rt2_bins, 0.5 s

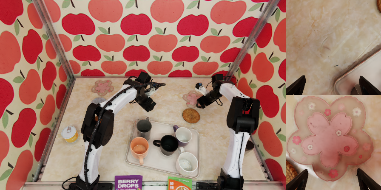R 501 -327 24, 25 18 -95, 57 -82 0, 86. L 425 41 112, 27 -30 -91, -74 -67 1, 89. Camera -129 82 879, 63 -2 -78, -1 -100 2

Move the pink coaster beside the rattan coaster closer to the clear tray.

0 128 128 128 128 128 128 20 128 129 128 128 128 130 8
